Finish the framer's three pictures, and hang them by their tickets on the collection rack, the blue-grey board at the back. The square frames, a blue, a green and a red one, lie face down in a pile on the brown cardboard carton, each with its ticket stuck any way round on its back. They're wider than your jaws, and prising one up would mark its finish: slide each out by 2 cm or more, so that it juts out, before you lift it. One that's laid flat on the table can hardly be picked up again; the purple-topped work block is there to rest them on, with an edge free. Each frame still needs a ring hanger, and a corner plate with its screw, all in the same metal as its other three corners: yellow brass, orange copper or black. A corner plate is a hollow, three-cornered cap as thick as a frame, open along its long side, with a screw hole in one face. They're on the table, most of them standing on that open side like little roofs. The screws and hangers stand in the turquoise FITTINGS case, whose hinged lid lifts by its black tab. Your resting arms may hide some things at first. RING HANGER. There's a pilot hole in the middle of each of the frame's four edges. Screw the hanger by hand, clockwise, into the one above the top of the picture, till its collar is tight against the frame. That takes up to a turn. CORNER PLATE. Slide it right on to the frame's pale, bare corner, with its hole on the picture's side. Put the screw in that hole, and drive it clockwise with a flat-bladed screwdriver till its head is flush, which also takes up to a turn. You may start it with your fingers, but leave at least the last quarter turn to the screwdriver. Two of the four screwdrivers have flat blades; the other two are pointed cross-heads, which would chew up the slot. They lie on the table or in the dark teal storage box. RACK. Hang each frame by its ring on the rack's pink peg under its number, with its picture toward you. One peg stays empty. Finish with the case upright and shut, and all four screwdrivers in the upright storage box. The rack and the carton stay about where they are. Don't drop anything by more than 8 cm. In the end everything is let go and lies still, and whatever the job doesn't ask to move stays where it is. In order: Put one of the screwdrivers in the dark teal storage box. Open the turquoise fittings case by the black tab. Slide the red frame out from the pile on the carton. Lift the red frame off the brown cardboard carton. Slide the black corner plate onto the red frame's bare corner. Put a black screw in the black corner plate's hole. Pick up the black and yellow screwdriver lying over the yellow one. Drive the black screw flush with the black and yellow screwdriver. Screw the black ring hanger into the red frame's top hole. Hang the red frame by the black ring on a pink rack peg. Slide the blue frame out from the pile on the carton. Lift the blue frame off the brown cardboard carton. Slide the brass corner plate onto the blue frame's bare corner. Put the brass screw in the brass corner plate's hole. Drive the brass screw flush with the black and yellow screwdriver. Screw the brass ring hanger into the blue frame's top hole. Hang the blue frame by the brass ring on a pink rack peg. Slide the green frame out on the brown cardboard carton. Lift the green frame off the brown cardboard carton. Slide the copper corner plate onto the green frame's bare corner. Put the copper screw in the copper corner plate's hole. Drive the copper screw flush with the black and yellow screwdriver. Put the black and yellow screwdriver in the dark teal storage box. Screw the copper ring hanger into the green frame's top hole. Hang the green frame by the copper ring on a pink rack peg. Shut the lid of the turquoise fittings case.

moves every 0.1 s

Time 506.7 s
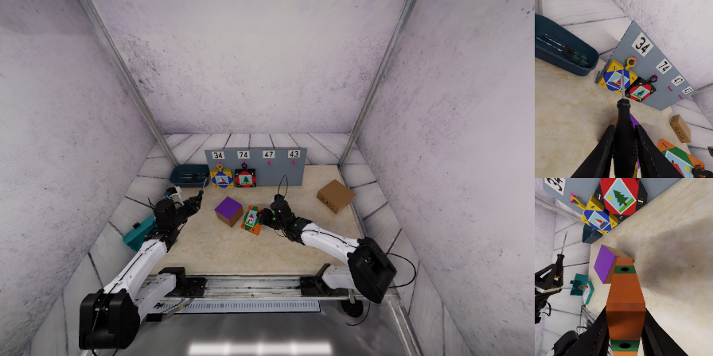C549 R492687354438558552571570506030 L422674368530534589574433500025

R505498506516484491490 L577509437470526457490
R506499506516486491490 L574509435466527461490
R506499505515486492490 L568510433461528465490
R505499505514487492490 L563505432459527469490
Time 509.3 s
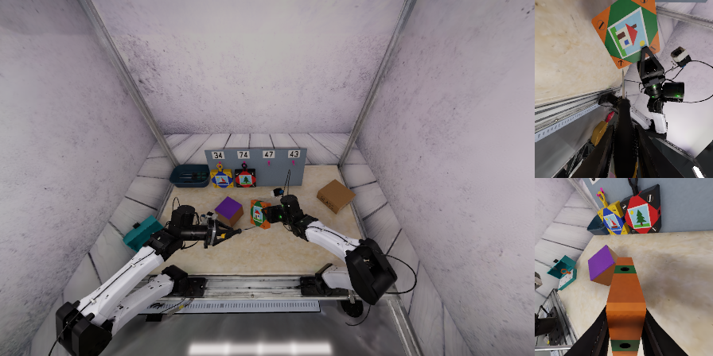C549 R498686360434552554575549544030 L465673325590540516530415543025

L508505507503502498490
L507507505503502499490
L505508505
L505511504501502500490
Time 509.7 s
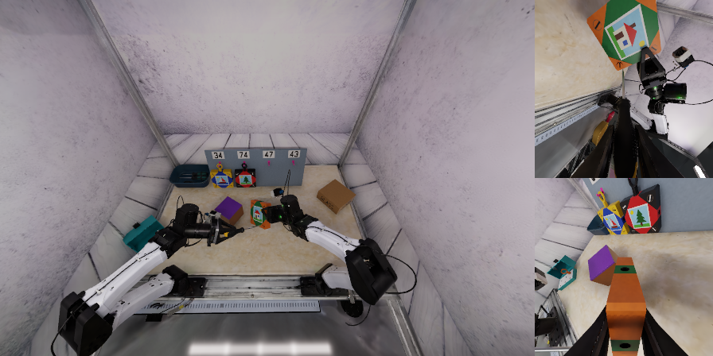C549 R498686360434552554575549544030 L467674327591539514530414542025

L505512504
L504511502
L502508500
L501506501
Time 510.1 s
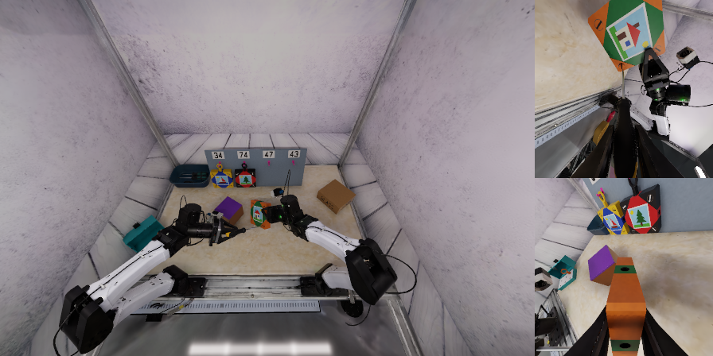C549 R498686360434552554575549544030 L468676327591539513531415542025

L500505501
L500506501
L500506500
L500505500
